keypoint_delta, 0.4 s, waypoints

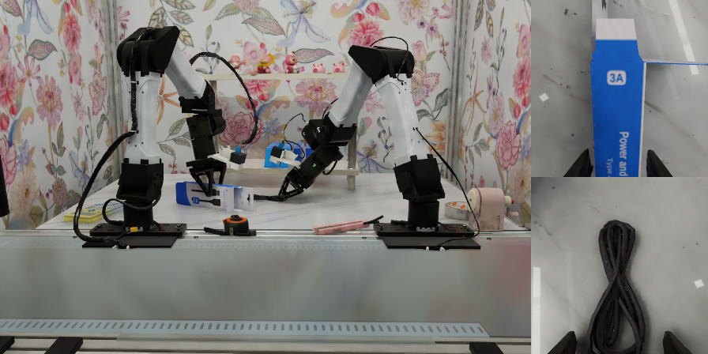R 48 316 1402, -68 71 16, 24 1 97, 62. L -141 286 1325, 18 98 -9, -45 0 -89, 41. Camera 333, 0 19 98, 100 1 0

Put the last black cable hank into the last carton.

R499503501500499506499499497 L501501502501500503499501494
